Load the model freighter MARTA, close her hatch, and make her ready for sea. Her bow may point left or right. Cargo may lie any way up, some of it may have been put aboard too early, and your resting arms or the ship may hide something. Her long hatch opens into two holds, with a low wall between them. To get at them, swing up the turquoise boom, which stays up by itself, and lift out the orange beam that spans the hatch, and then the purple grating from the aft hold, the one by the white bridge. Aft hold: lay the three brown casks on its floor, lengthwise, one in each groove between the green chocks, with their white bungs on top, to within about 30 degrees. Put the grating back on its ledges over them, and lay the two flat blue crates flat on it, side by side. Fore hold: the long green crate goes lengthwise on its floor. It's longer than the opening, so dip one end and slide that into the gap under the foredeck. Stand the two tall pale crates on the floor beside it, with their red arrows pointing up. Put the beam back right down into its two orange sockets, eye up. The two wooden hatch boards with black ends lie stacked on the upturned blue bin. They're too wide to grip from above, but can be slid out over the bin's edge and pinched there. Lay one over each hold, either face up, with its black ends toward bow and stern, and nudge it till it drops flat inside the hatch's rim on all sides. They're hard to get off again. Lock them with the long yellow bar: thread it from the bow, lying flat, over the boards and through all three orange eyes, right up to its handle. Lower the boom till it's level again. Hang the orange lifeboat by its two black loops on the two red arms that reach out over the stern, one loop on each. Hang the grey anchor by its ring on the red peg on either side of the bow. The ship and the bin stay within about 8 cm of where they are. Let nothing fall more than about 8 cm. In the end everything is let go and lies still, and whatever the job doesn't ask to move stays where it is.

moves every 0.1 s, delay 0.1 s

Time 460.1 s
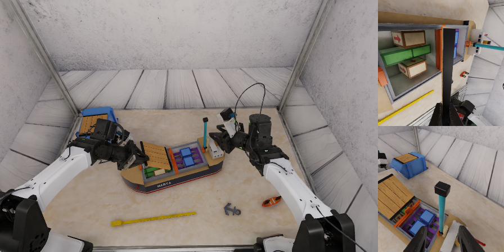C549 R520652375432535565568498573043 L458674358572566523563425520006

L503505501
L503504500
L502502499
L502501499
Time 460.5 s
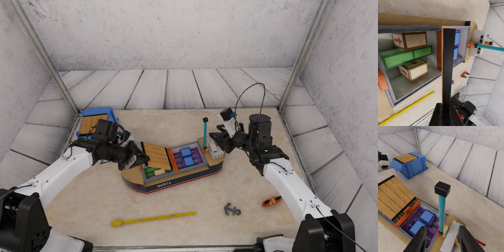C549 R520652375432535565568498573043 L458675358572566522563425520006

L503502499
L503503500
L503505500
L502506500
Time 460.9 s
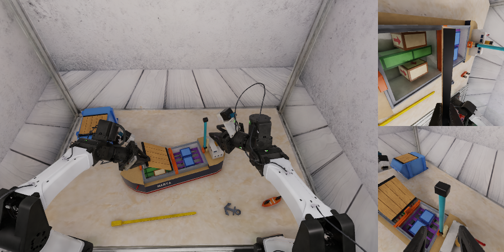C549 R520652375432535565568498573043 L459676358572566522563425519006

L502505499
L502504499
L504503499
L505502500
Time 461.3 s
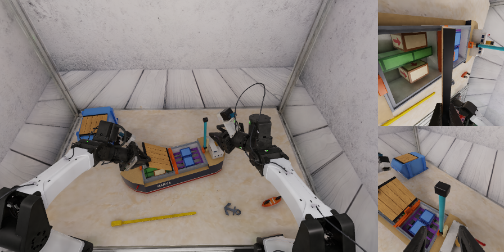C549 R520652375432535565568498573043 L459677359572565522563424518006

L506502500
L505502501
L503500502
L502500502
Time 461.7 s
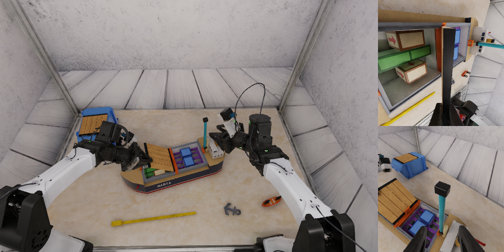C549 R520652375432535565568498573043 L461677358573565521563424517006

L501500502
L501500502
L501500502
L500500502
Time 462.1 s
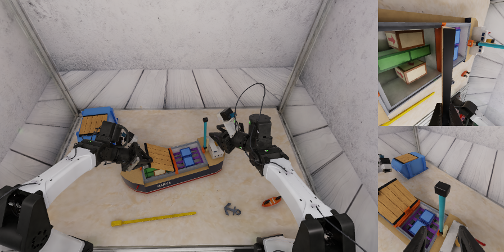C549 R520652375432535565568498573043 L461677358573565521563424518006

L500500502
hold
hold
hold
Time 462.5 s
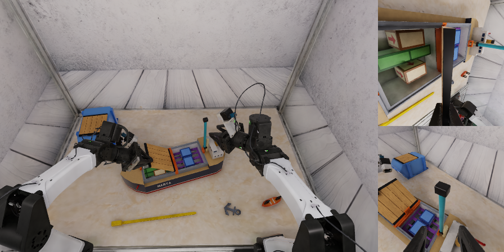C549 R520652375432535565568498573043 L461677358573565521563424519006

hold
hold
hold
hold
hold
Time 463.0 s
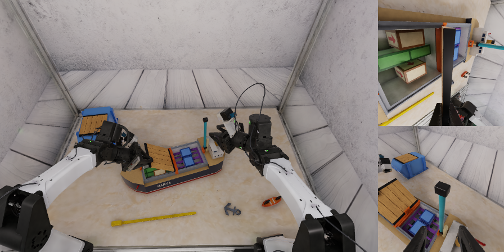C549 R520652375432535565568498573043 L461677358572566521563425519006

L498501502501500500514
L497502502501501500510
L496506501501501500510
L494507499
L492509497
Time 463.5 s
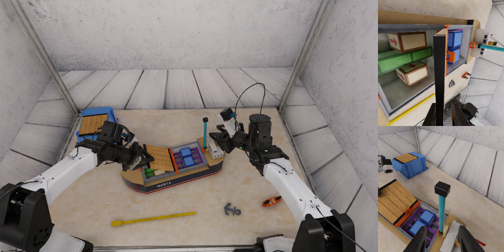C549 R520652375432535565568498573043 L461678359572566522563425519016

L492513495
L491517493499501500505
L491517494499501499505
L492517495500501499505
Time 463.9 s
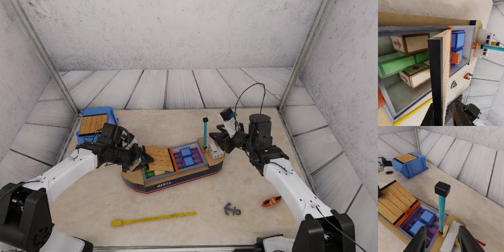C549 R520652375432535565568498573043 L460682359571566522564425519021

L493517495
L494516494
L494515494
L494515495499501499506
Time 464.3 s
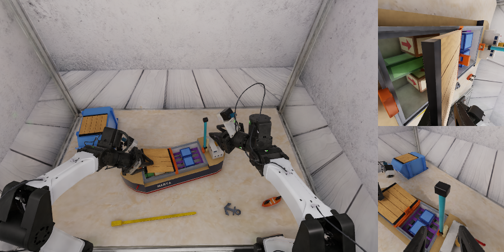C549 R520652375432535565568498573043 L459686359571567523564425519023

L495513495499501499506
L495512494
L495512494
L495512494
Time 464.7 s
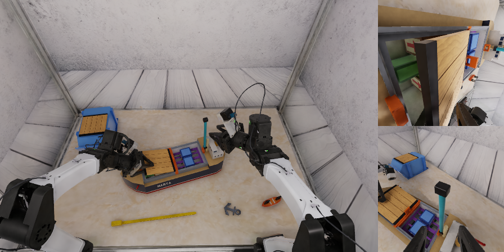C549 R520652375432535565568498573043 L459690359571567523564426519028

L496512494
L496509494
L496506494
L496506494
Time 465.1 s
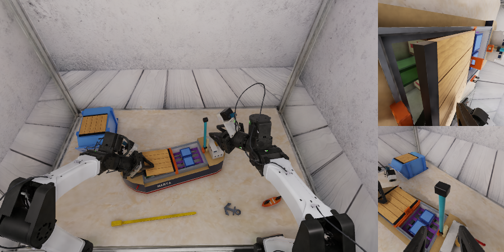C549 R520652375432535565568498573043 L458691359571567523564425519028

L496506493
L496506493
L496505493
L496505492497501499500
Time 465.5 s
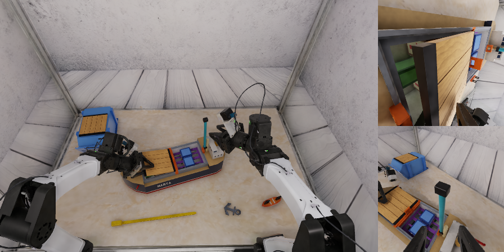C549 R520652375432535565568498573043 L459691359572565523563424517028

L496505492497501500500
L496506493496500501500
L496506493496500502500
L496506494496499502500
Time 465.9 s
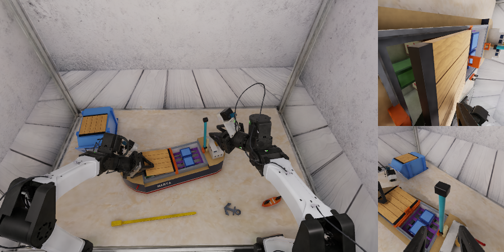C549 R520652375432535565568498573043 L459691359573564523562423515028

L496505495496499502500
L496505495496499502500
L497505495496499502500
L497505495496499502500
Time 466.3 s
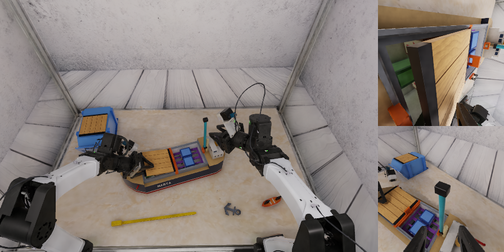C549 R520652375432535565568498573043 L458691359574564522562423515028

L497505495496499502500
L497505496496499502500
L498505496497499501500
L498505497497499501500
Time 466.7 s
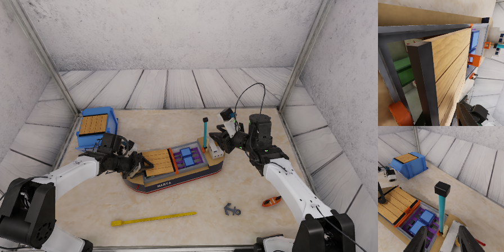C549 R520652375432535565568498573043 L458691358574564522562423515028

L498505497497499501500
L498505497497499501500
L498505497497499501500
L498505497497499501500
L498505497497499501500
L498505497497499501500
L498505497497499501500
L498504498497499501500
L498503499497499501500
L498503499497499501500
L498503500497499501500
L497501500497499501500
L495500499
L493498499
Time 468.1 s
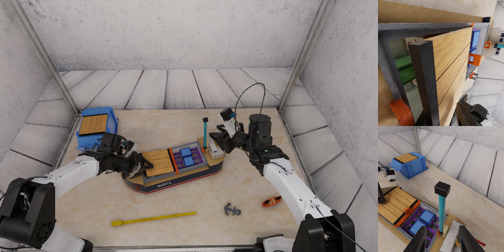C549 R520652375432535565568498573043 L458691358574564521562424517028

L491496499
L488494498
L488487502504500500500
L490479506508502499500
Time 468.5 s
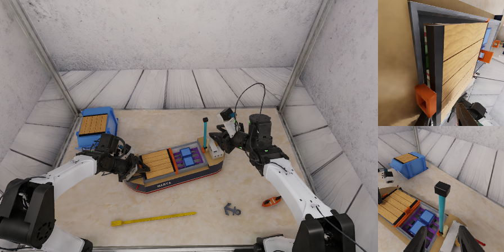C549 R520652375432535565568498573043 L454692354572567517563426524028

L489478507508502500500
L490476509509502500500
L494471511512503498500
L499471515514503497500
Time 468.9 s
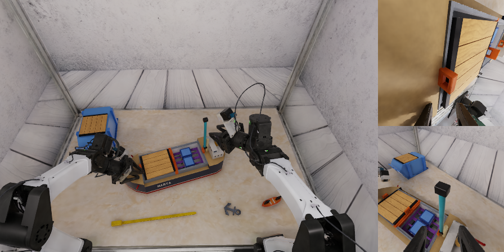C549 R520652375432535565568498573043 L448692351569571514565431530028

L504471518516504496500
L508471522517504495500
L509471524518504495500
L510470525518503494500
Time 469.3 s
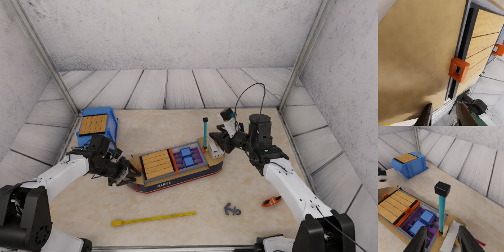C549 R520652375432535565568498573043 L446692349568572512566432532028

L510470526518503494500
L510473524518503494500
L509478520515503495500
L507486515511503496500
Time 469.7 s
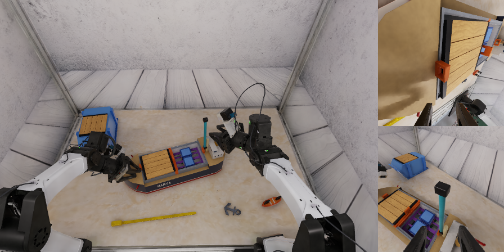C549 R520652375432535565568498573043 L447687353570569518565428525028

L505492511507502497500
L503495508505501498500
L502499505
L501501502
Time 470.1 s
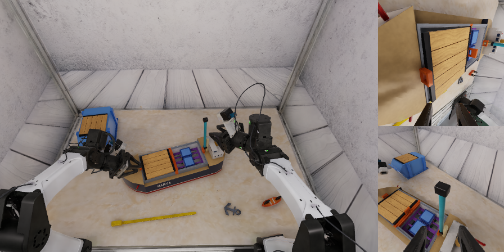C549 R520652375432535565568498573043 L448685355572566521563425519028

L500502501
L499503500
L499503499
L500503499
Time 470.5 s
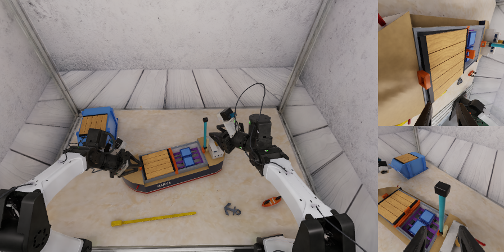C549 R520652375432535565568498573043 L449684356572566522563425518028

L500503498
L499503499
L499503499
L499503499
L500502498
L500501498
hold
L510504491499499505483
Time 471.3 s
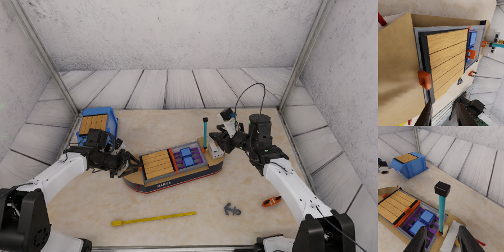C549 R520652375432535565568498573043 L449685356572566521563425518028

L519506485499499508483
L524508481500498510490
L519505485501496510500
L511503493502494509500
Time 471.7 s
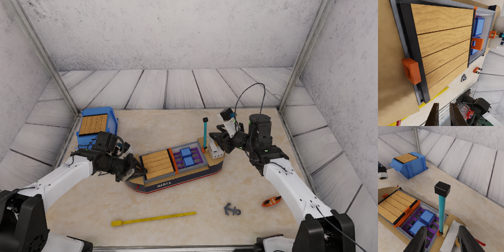C549 R520652375432535565568498573043 L457687349568571517569430518012

L507503497503494507494
L505503498503494506494
L504502497503495504500
L504500498503496503500
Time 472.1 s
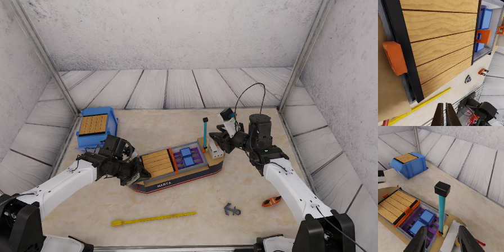C549 R520652375432535565568498573043 L460688347563575518573434519002

L504499499504496503500
L505499498504496503500
L506499498504497503500
L503499499503497502500
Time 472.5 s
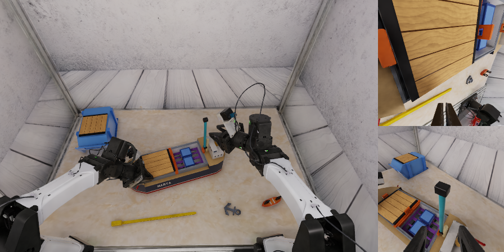C549 R520652375432535565568498573043 L462689345562576519574436519002

L500499502503497502500
L498499503503497501500
L499498502503497501500
L499498502503497501500
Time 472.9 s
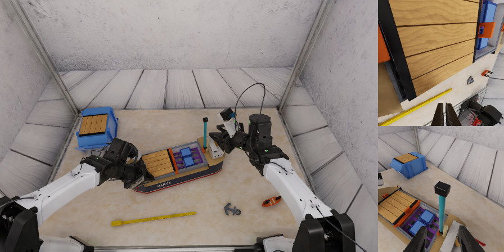C549 R520652375432535565568498573043 L462689345561577520575436519002

L499498502503498500500
L499498502503498500500
L500498502
hold
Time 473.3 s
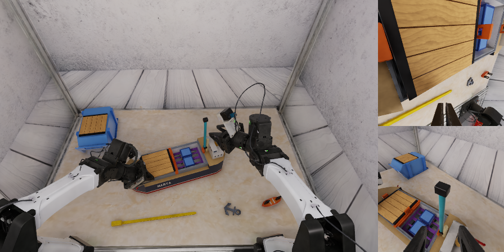C549 R520652375432535565568498573043 L462689346560577523574436519002

hold
hold
hold
hold
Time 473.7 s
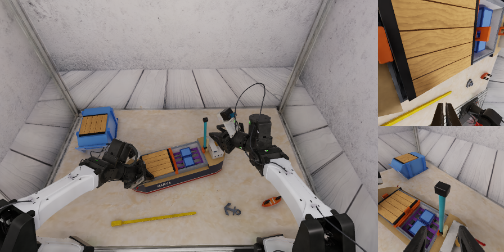C549 R520652375432535565568498573043 L462688346560577524574436519002

L501505500
L501509502
L501512501
L501513502
L501513501
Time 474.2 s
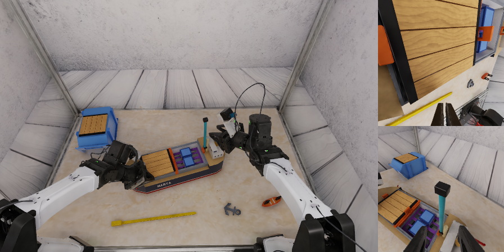C549 R520652375432535565568498573043 L462690346560576524574436519002

L501513501
L501510501
L501508501
L501506501
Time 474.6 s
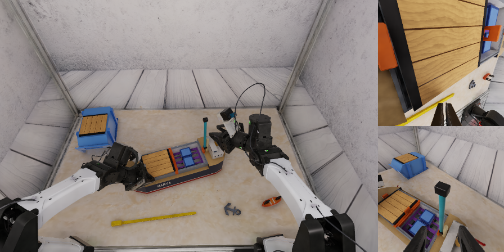C549 R520652375432535565568498573043 L462692346560576525574435518002

L500506500
L499506502
L498507503
L497505505
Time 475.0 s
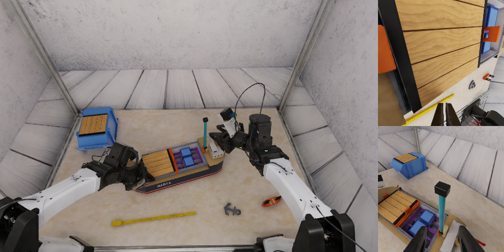C549 R520652375432535565568498573043 L462693346560576524574436519002

L497503506
L497501507
L497499509
L497498510
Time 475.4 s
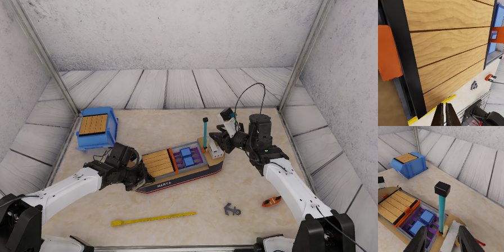C549 R520652375432535565568498573043 L461695347559577523575437520002

L498496510
L499495509
L499495508
L499495508
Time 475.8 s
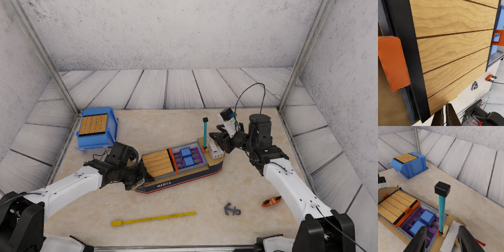C549 R520652375432535565568498573043 L461695347560577522575436520002

L499495508
L499495508
L499495508
L499495508
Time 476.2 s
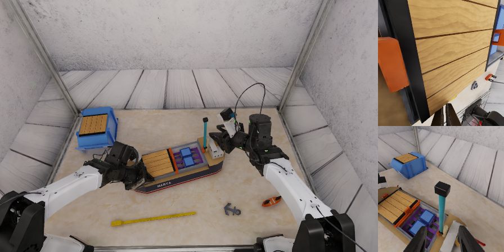C549 R520652375432535565568498573043 L461694348560577522574436520002

L499497504
hold
L500502498
L500502498
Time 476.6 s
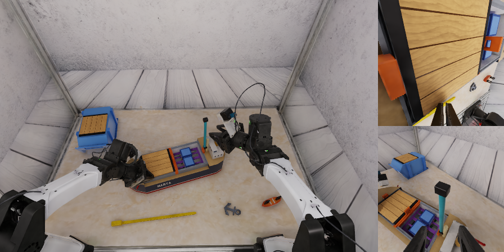C549 R520652375432535565568498573043 L461693350560576524574436518002

L500502498
L500501498
L500501498
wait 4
L499496497
L499492495498500500500
L498482497499499500500
L498471500
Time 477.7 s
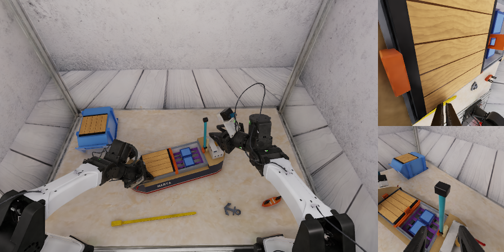C549 R520652375432535565568498573043 L460693348559578521575437520002

L491466512501494500500
L482466522500489500500
L480476521499489501500
L476484523498487501500
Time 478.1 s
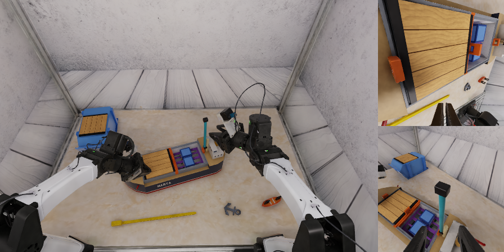C549 R520652375432535565568498573043 L457683354558576527573436523002

L474490524497486502500
L470490530497483502500
L478491523498487502500
L478491524498487501496
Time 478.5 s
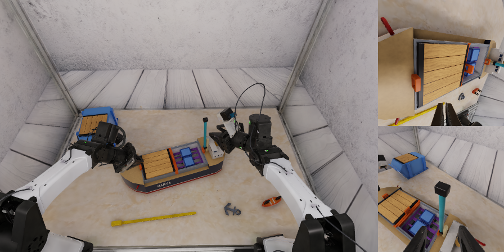C549 R520652375432535565568498573043 L449679362553578534570437534002

L475492526498485501500
L469490533498482501500
L476492525499486501500
L477493526499486501500
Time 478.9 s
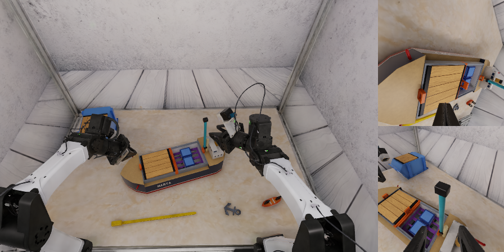C549 R520652375432535565568498573043 L442677371548578540565438544000

L475496527499485501500
L469495535499482501500
L475496527500485501500
L475496527500485501500
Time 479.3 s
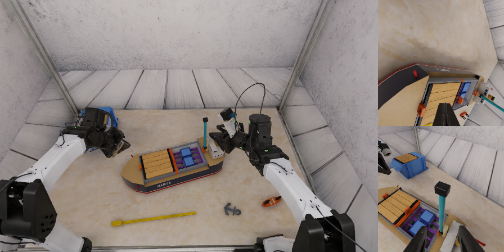C549 R520652375432535565568498573043 L434676379542579545559439553000

L474497529500484500500
L468496537500481500500
L474497529501484500500
L474496529501484500500
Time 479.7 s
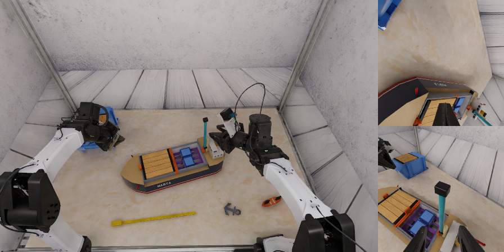C549 R520652375432535565568498573043 L427676387535580549551440562000

L473496531502483500500
L467495540502481500500
L473497530502485500500
L473496530502484500500
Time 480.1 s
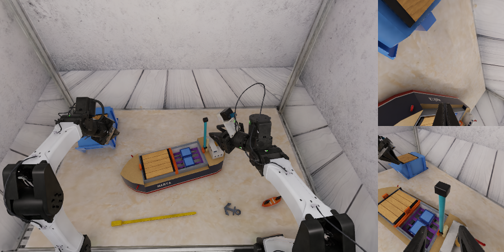C549 R520652375432535565568498573043 L419676396529580553541440568000

L472496531502483500500
L467495539503480500500
L473497530502484500500
L472499529502484500500
